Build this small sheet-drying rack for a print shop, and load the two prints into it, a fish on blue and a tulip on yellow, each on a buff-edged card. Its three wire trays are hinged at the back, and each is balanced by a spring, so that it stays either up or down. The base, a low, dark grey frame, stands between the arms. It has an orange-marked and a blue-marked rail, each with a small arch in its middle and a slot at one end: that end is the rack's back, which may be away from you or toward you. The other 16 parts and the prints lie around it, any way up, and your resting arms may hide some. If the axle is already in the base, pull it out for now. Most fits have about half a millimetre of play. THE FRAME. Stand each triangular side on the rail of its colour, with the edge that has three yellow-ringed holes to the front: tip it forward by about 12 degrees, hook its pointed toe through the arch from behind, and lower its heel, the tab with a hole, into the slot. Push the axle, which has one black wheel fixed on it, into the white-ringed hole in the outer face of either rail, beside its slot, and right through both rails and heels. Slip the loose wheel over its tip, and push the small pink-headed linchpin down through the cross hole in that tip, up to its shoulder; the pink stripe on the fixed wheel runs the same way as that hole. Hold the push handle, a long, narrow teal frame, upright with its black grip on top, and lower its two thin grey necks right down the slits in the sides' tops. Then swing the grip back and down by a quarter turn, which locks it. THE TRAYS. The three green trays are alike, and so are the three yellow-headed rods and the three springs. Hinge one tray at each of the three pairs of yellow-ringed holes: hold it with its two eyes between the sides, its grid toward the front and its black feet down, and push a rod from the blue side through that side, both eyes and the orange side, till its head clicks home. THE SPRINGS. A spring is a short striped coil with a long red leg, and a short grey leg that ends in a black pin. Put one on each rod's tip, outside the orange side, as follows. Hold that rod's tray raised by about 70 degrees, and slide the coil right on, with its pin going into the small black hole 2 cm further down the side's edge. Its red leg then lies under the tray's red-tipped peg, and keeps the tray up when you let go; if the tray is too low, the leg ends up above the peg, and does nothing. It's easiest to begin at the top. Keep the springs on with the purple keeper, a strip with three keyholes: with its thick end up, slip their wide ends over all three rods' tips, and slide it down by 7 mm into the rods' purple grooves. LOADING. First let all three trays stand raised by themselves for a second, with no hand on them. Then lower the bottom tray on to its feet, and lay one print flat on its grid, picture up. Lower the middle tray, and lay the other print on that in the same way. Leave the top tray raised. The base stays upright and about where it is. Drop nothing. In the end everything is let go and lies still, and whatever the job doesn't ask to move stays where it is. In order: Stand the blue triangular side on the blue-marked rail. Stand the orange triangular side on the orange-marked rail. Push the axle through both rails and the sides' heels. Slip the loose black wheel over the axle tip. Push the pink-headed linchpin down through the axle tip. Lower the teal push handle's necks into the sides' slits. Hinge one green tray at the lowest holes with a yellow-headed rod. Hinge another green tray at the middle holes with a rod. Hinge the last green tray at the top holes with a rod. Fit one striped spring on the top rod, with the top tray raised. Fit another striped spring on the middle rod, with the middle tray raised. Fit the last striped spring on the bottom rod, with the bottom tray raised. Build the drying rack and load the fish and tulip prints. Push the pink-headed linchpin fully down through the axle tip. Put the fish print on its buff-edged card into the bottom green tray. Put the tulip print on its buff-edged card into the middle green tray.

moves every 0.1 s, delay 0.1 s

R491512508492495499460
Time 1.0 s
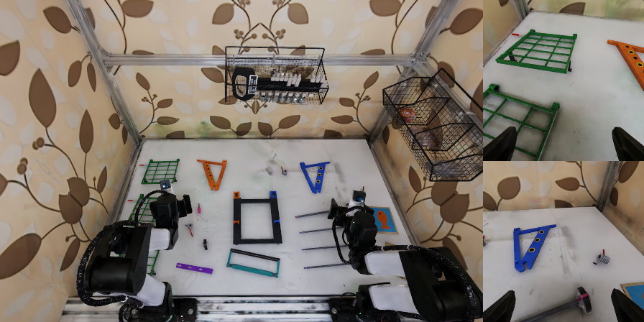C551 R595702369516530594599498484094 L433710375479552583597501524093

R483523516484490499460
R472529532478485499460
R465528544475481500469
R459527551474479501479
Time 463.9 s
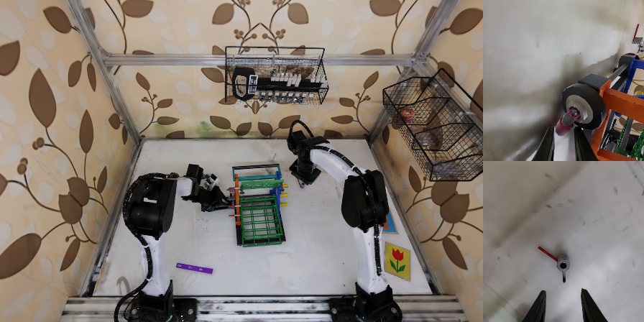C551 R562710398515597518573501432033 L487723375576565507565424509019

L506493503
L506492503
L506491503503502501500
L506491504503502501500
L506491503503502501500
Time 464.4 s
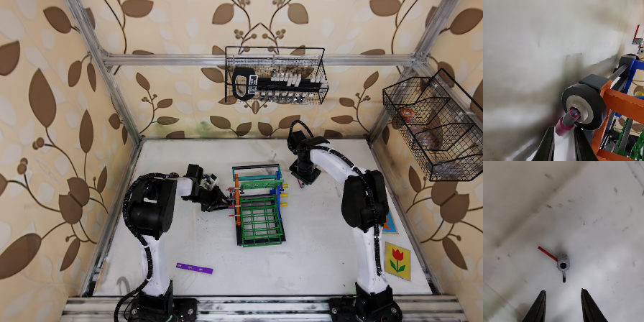C551 R562710398515597518573501432033 L487723375575565507565424509019

L506491503503502501500
L506491503503502500500
L506491503503502500500
L506491503503502500500
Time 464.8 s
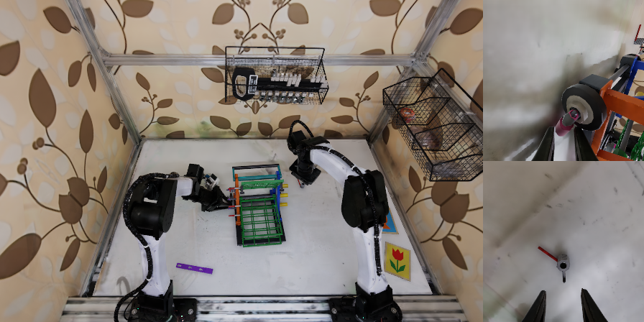C551 R562710398515597518573501432033 L487723375574567506566426510019

L506491503503502499500
L505492503503501498500
L505492503504501498500
L505492503503501498500
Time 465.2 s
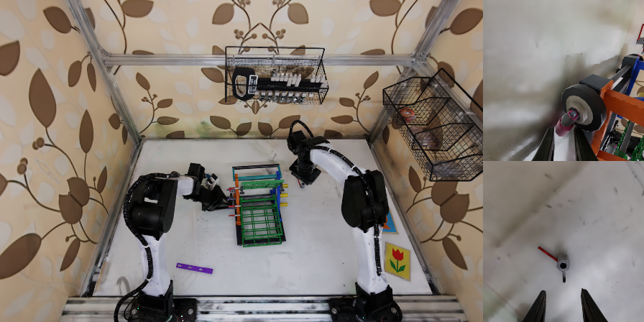C551 R562710398515597518573501432033 L488722375574568506567426509019

L504492503503501498500
L504492503503501498500
L504492503503501498500
L504493503503501498500
L503493503503501497500
L501493503504501497500
L501493502504501496500
L501494502504502496500
L501493501504502494500
L502492501504502492500
L502491501504501490500
L502490501503501487500
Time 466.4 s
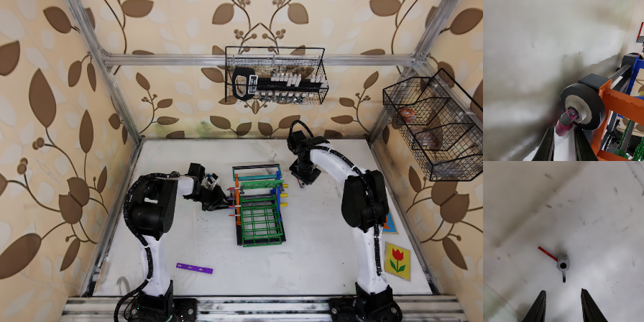C551 R562710398515597518573501432033 L488722375574567506567426507019

L501489502503501486500
L502488502503501485500
L502490502504501486500
L501492502504501486500
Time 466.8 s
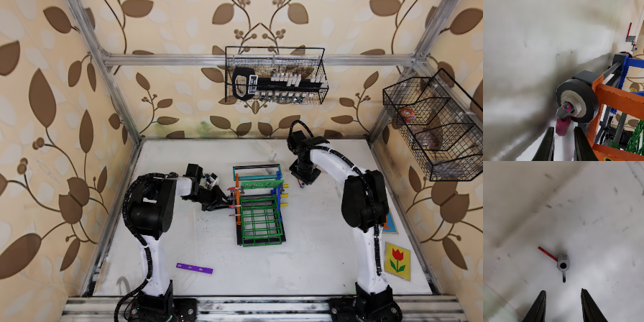C551 R562710398515597518573501432033 L489719376581559507559419505019

L497498500502500489500
L494501498500499490500
L494502499499499490500
L493502499499499489500
